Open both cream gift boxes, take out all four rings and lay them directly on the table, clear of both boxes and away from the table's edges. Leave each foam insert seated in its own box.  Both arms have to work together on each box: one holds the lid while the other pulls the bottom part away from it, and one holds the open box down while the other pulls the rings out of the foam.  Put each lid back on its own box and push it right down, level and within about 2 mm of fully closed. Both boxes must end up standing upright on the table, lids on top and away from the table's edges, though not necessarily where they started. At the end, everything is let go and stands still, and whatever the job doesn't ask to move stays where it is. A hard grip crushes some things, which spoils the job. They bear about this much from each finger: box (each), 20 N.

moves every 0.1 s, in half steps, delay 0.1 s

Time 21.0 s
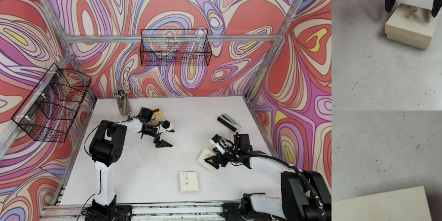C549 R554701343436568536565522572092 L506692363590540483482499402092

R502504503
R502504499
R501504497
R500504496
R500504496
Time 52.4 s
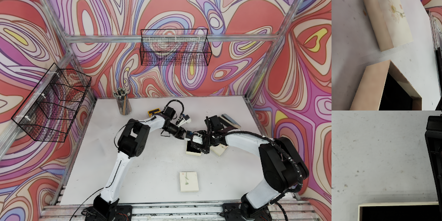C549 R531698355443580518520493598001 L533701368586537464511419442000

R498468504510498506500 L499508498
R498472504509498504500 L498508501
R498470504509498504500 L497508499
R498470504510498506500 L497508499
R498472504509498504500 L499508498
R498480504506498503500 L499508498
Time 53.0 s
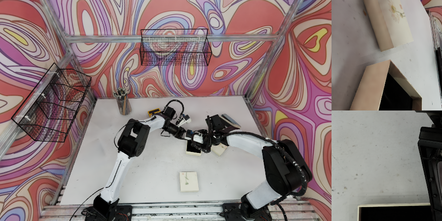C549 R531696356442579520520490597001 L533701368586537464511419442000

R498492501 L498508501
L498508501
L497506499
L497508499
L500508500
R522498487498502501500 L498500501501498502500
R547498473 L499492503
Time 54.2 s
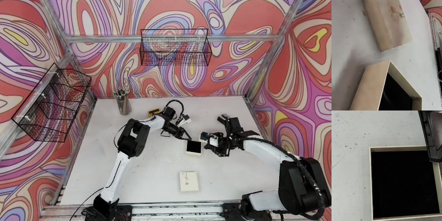C549 R549692348442578522525491596001 L533701368586536465510419442000

R580512395465490504500 L505422509515498494500
R583516389464490505500 L477420504532504488500
R586518385464490505500 L449416500547508482500
R580538386466488506500 L430416495578518471514
R571560391469486506500 L422414501603526463506
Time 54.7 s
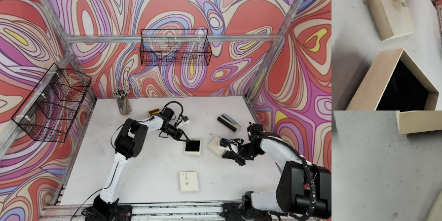C549 R568693336443581513527504596001 L530701366585542467512424436000

R544566405472484507500 L428402512625532452540
R525558420476484507500 L439386519641538443540
R504538440477486509500 L448378526630536445540
R492528451474488511500 L452380528616532449540
R488524456469492514500 L476386535586522457537
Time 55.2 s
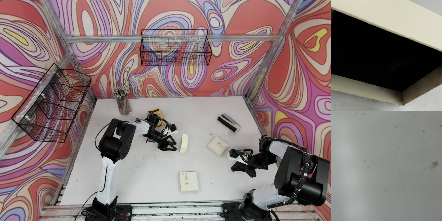C549 R579704324439579501524517596001 L509704358583550476494466406064

R486520457467494515500 L498392532561516462518
R486518457466496513500 L516394532545512467500
R486518457468498512500 L519394528537510469500
R489512462473498509500 L521394527531508470500
R491510466478498506500 L521394527528506469500
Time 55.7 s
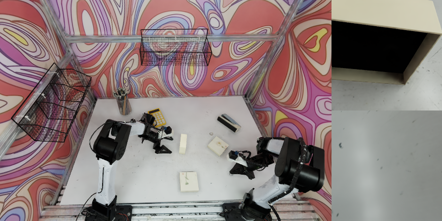C549 R577707321433574492520529594001 L505704359585550480485485402090

R495510468480496502500 L520398526525506471500
R498510469482496501500 L517412520520506475500
R498510469482496501500 L512436512511504480500
R498510469484496500500 L504466500502502487500
R498510473486496499500 L501490495496502493500
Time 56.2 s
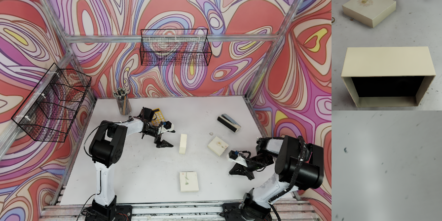C549 R577707320431572490520532593001 L507692363589543484483500402090

R499510475487494498500 L499502494495500499500
R500510477487494498500 L497506495
R502510480491496496500 L498508497
R504510486494496494500 L498508497
R505510488497496495500 L498508497
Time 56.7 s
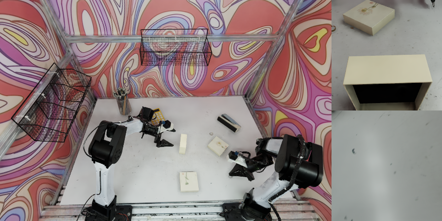C549 R576707318430570487520536591001 L507690363590540484482501402090

R505510488497496495500 L498508497
R505510488497496495500 L498508497
R505510488497496495500 L499506498
R505510488497496495500 L499504498
R506510490497496495500
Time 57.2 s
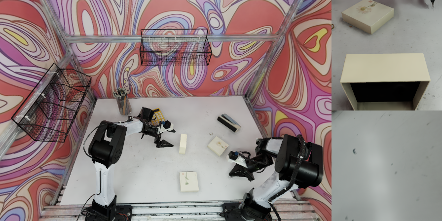C549 R576707318430570487520537591001 L507691362590540483482500402090

R506510490497496495500
R506510490497496495500
R506508490497496495500
R506508490497496495500
R506508490497496495516 L500508500498498497500
R505508493497496495516 L502514499497496495500
R504502495498496497510 L503516498497494488500
R500488504 L506510503499494482500
R505474509502504503500 L508502507501494478500
R510462513503504505500 L511492510502494476500
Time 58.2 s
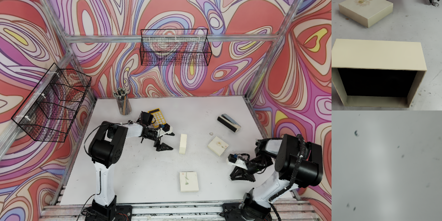C549 R578710316435574482518538591016 L507696360591538485486495401090

R511440515502506508500 L509492511502494476500
R507422512502504508500 L508492509502494476500
R497412506501504509500 L509492511503496477500
R488408500501504509500 L509496511501496478500
R485426497499504510500 L508500509502496480500
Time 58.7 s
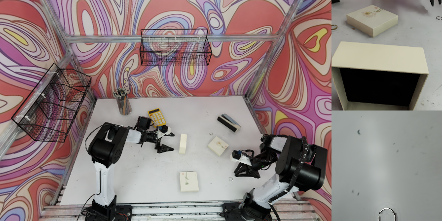C549 R582703318436575484518536592016 L507696360596527490491495401090

R484446496497504511500 L506508506499496482500
R485464497497506511500 L507512505500498484500
R487470501499506510500 L510510506501498486500
R489472504501506509500 L523510500505504488500
R490474506502506508500 L538512494506510490500
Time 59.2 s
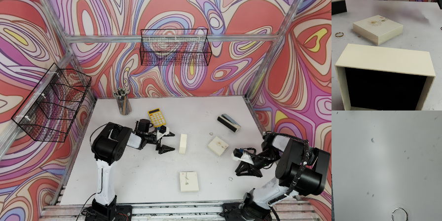C549 R581698317435574482517538591016 L508697361598519493494494400090

R491476508502506508500 L532510495505510493500
R492482507503504505500 L526506497506508494500
R494488506503504505500 L514500504506504494500
R496494505 L508500507507504496500
R498498504 L506504506505504497500
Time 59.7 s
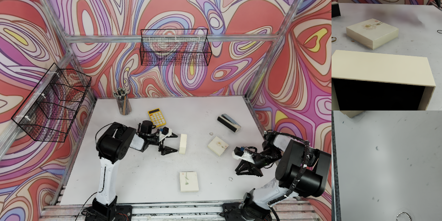C549 R580695317433572483518538591016 L512698359598517490491495401090

L506506506
L504508502
L503506501
hold
hold
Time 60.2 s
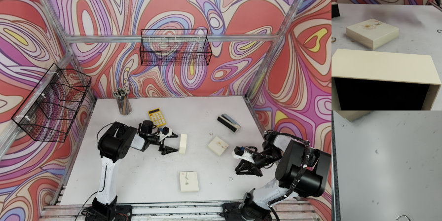C549 R580695317432571484518538591016 L512699360598516489490495401090

hold
hold
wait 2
L504502502
L508502507
L513502506500500500500
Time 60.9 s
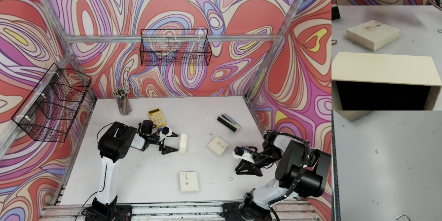C549 R580695317432571484518538591016 L512698360598516489489497401090

L514502504500502500500
L517502497
L519504496500504500500
L520506495
L522506494500504500500
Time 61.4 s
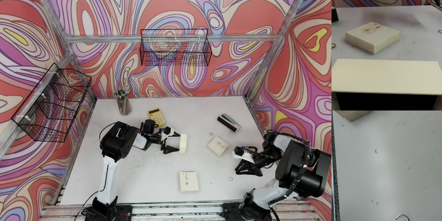C549 R580695317432572484519537591016 L515699360598515487487499401090

L524504493498504501500
L525504495498504501500
L520502498498504501500
L513504499
L506506499
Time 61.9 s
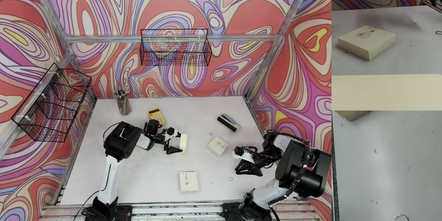C549 R580695318432572485519537591016 L520699359597515483483501401090

L503506498
L501506497495500503495
L501506497495500503495
L501506497495500503494
L501506497495500503494
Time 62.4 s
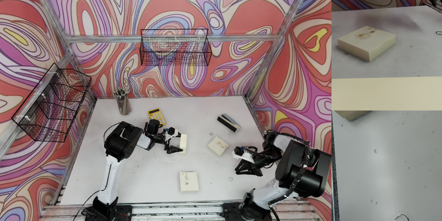C549 R580695318432572485519537591016 L520699359597515483482501402086

L501506497497500502494
L502504499
L500504500
L499504498
L499504498498498501507
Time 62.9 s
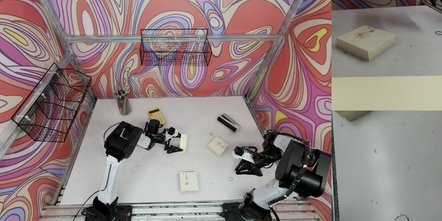C549 R580695318432572485519537591016 L520699359597515483482500402082

L499504498
L499504498
L499504498
L499504498
L499504498
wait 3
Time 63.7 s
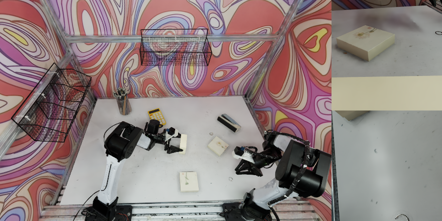C549 R580695318432572484519537591016 L520699359597515483482500402082

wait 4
L500474504505500497500
L502442508513500495500
L498438508515500498500
L496436509514498501500
L496438509516500504500
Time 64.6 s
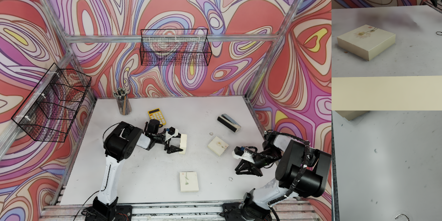C549 R580695318432572484519537591016 L520698359597516484483499401082

L496446509517500509500
L497452511519502512500
L498450513520502514500
L500448512521502516500
L498450508520502518500
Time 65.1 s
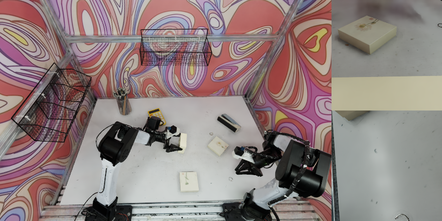C549 R580695318432572484519537591016 L519697359595527485485499401082

L499452505520502523500
L499452505521502525500
L497454506522502529500
L495454507521502532500
L495456507520502535500
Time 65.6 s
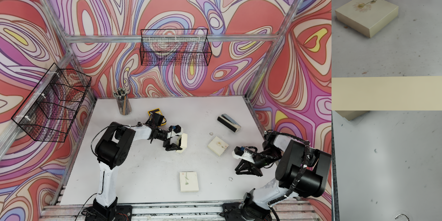C549 R580695318432572484519537591016 L519697360588546487485500401082

L495458507519502537500
L492458507519502540500
L492458507520500542500
L490462506519500544500
L487466505518500547500
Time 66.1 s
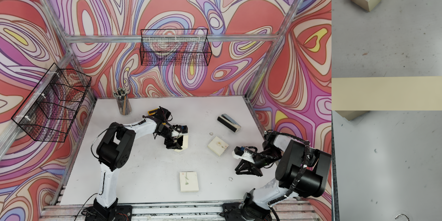C549 R580695318432572484519537591016 L519697360571569490484501401082

L485468506519498549500
L483476507517498553500
L481488507514496556500
L481498507513496557500
L475504505511494558500
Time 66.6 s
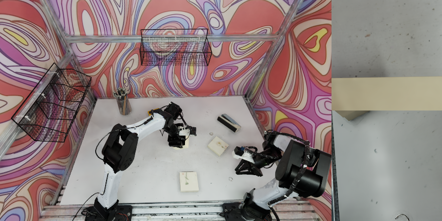C549 R580695317432572484519537591016 L519695361545589498483507402082

L471502503509492559500
L471498505509492559500
L471496505511492558500
L467498503509492555500
L463500501509490551500
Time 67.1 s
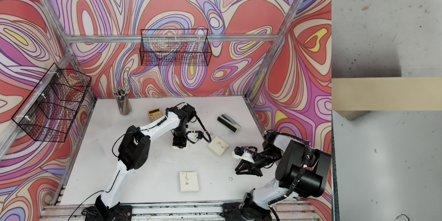C549 R580695317432572484519537591016 L519699362511599506481508402082

L465494500505492536500
L469488499503494521500
L479480500502496511500
L489476502
L495478503
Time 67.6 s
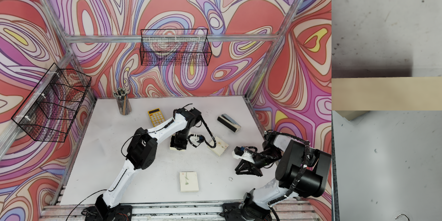C549 R580695317432572484519537591016 L515701361492599508482506402082

L498480504
L499482503
L501486502
L501492502
L500494500
